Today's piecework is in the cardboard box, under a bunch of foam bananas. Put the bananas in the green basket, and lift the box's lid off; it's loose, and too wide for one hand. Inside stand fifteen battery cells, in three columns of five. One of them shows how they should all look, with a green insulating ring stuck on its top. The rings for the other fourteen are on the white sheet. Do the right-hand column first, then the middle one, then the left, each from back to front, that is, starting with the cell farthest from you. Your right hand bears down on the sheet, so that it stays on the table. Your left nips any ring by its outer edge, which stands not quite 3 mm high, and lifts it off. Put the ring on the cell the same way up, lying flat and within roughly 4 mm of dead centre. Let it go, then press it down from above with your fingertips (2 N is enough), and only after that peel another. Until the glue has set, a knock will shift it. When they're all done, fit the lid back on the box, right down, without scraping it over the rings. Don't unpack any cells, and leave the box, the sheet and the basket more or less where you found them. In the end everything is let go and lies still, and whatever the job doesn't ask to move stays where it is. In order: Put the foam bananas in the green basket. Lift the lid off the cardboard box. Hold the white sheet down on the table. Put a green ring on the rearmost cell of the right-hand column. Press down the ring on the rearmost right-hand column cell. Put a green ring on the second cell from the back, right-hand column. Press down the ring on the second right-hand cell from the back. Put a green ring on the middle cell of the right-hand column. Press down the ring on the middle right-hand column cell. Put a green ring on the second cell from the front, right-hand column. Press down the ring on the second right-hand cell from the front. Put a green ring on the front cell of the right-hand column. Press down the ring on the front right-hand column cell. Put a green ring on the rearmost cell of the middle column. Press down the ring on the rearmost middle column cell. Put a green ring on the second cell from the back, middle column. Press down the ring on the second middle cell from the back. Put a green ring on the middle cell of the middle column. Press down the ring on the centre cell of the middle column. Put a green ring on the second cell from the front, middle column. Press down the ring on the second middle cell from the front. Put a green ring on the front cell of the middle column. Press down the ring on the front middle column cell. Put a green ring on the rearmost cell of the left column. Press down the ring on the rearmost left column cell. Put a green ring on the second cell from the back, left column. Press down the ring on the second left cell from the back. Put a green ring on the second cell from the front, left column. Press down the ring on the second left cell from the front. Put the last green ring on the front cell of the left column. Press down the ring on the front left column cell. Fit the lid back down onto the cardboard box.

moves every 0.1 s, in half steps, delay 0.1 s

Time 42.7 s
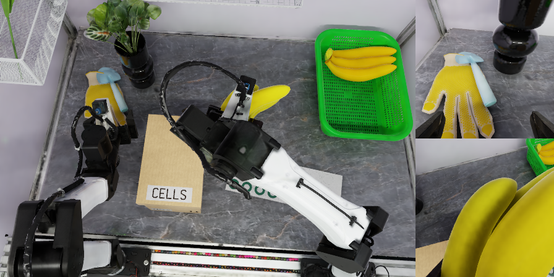C570 R520658321524570568591507460068 L430704341494540592600500507091

R664538548484556497500
R660536544482554499500
R660536542480554500500
R656536544482552501500
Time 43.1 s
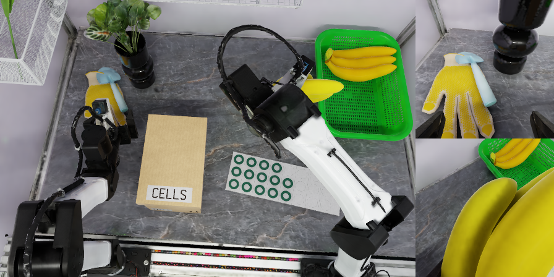C570 R544659330541571557577506436068 L430704341494540592600500507091

R650538551482552503500
R643552559484548503500
R639560564486544505500
R641562563490540505500
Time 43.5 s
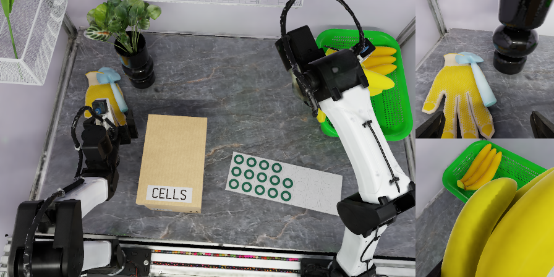C570 R572657340554572543553510416068 L430704341494540592600500507091

R643554565496538506500
R639560566502534506500
R633572566504532506500
R596616549490528507500
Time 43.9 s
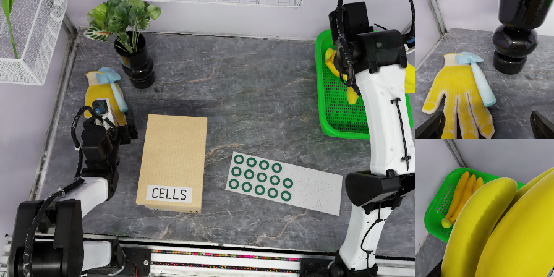C570 R599659349562571533530517406068 L430704341494540592600500507091

R563652539479526512500
R524676524469522514500
R497680512467518517500
R488658505471514514500
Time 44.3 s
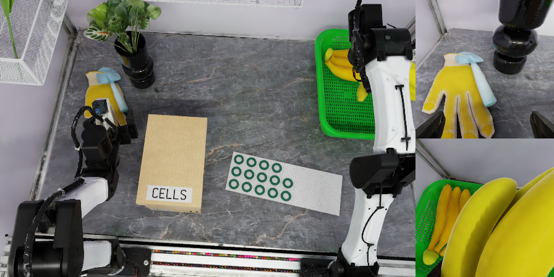C570 R612679355564575518514511402068 L430704341494540592600500507091

R490634503477512510500
R492626505483508507500
R492626507486504507500
R492628503486502507500
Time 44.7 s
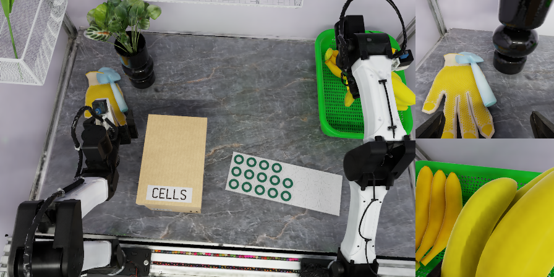C570 R612691357563577512510507401068 L430704341494540592600500507091

R492614501488500507500
R492590495490500505500
R493578485488500505500
R493560483488500505500
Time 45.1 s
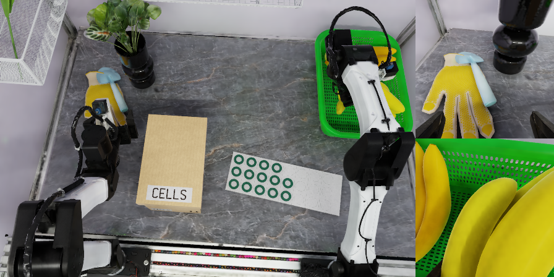C570 R611704357563578508510503400068 L430704341494540592600500507091

R493540486490500505500
R491524491492500505500
R493524488492500505500
R493524486492500505500
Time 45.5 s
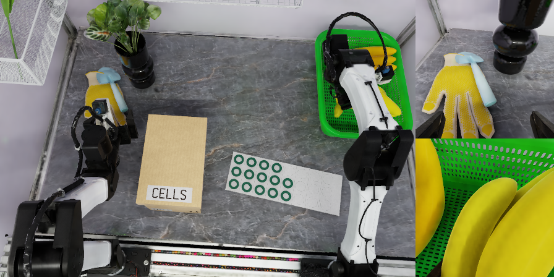C570 R611707356563578507510501400068 L430704341494540592600500507091

R493522486492502505500
R493522486492500505500
R495518488492500503500
R497516488492500503500
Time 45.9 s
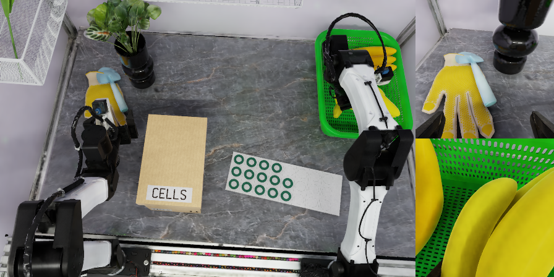C570 R611709356562579506509501400068 L430704341494540592600500507091

R499510492494500500500
R500510494
R500508496
R500508498
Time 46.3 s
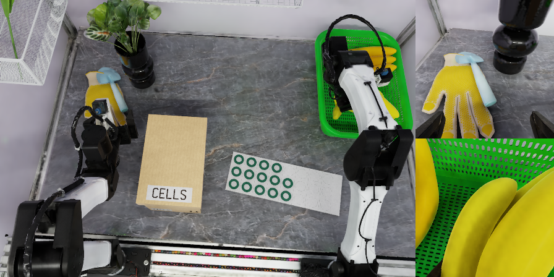C570 R611709355561579505509499400068 L430704341494540592600500507091

R502508498
R502508500
R500508500
R500506500
R502506500
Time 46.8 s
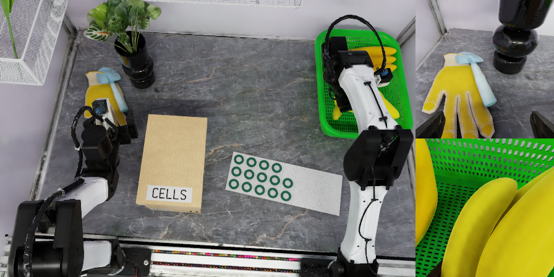C570 R611710354561579504509499400068 L430704341494540592600500507091

R502504500
hold
hold
hold
R500500502500500500518
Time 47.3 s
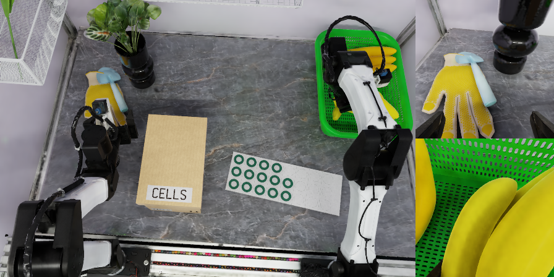C570 R611710354561579504509498400068 L430704341494540592600500507091

R500500502500500500518
R500500502500500500512
hold
hold
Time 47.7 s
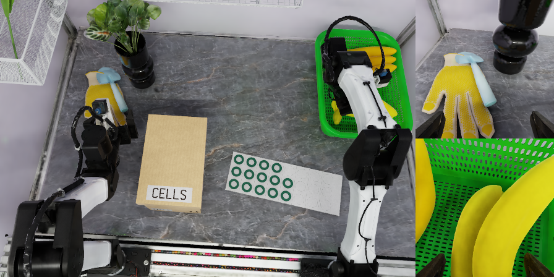C570 R611711354561579504509498400085 L430704341494540592600500507091

hold
R497470488494500500500
R494444472486500499500
R478398472490494501500
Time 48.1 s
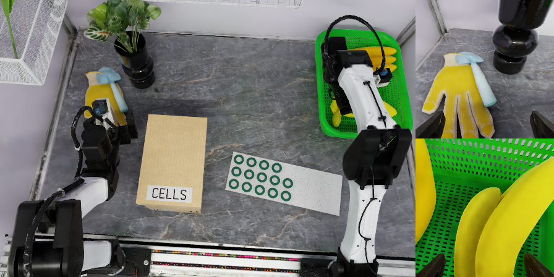C570 R611709354561579503509497400085 L430704341494540592600500507091

R464366473496488502500
R423364462498474506500
R388368448497460508500
R354386431489438515500
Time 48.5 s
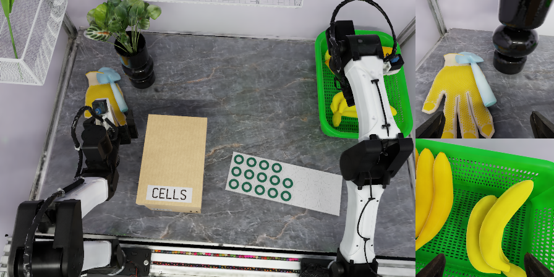C570 R603689352560580508517497402085 L430704341494540592600500507091

R338388428488422523500
R340412428486406527500 L502512494494500498500
R344438434484394531500 L503526490488500499500
R350468433484386531500 L511524465471504494460
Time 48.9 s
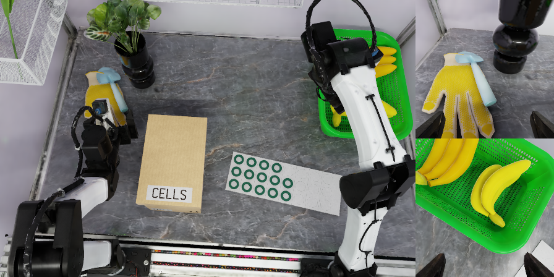C570 R581676341548585522551493414085 L430704341494541591600500506091

R351478441488382533500 L518516442459506491460
R349480443492380533500 L530470419455510485460
R348474447499378534500 L539428413454514481460
R348474451507376534500 L549404406454516477460
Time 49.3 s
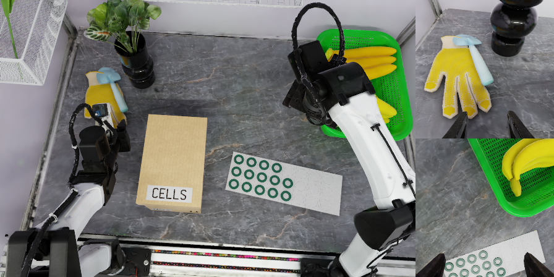C570 R559675328519593531592495460085 L432699332498554584600497504023

R350476453515376533500 L554408398452516476476
R354478453525376532500 L559434383444518474495
R356478455533376534500 L563452373442518472500
R360478455541376535500 L561482379444516474500
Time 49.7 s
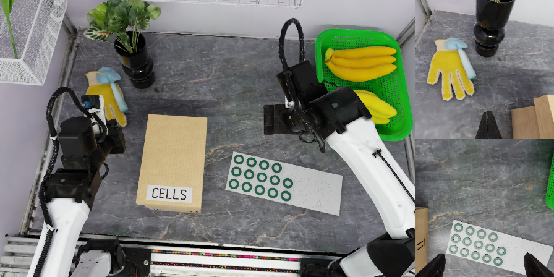C570 R543676319493594533599504509085 L438681323509563577599489498000

R362476454547376537500 L560502387452514476500
R364478452549376536500 L551522404458512479500
R366476448549376538500 L542522419465510483500
R369478444547378539500 L532508443477508486500
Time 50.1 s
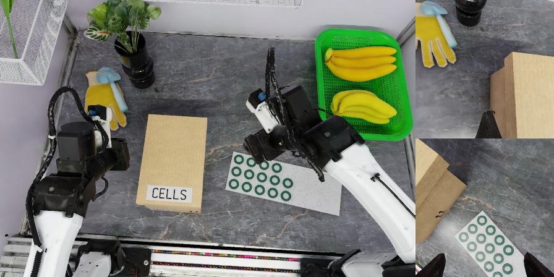C570 R525680309461587531574509567085 L447681307522578559597477494000

R375480439545380539500 L525498462487506489500
R387478442541394537500 L518488477495504492500
R400480445535406533500 L513486487500504494500
R419486458524428528500 L511486491
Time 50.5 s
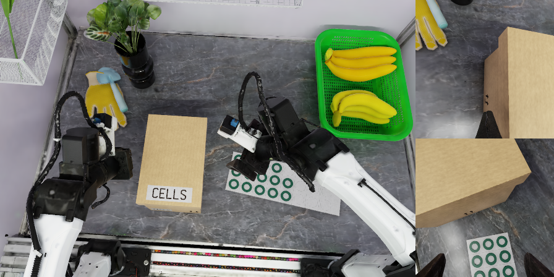C570 R513682303442579519537504593085 L449683303525580554596474494000

R435496467516446521500 L510486495
R454492475509464519500 L508486495
R467482482507476517500 L508486495
R473476486505482518500 L506486498
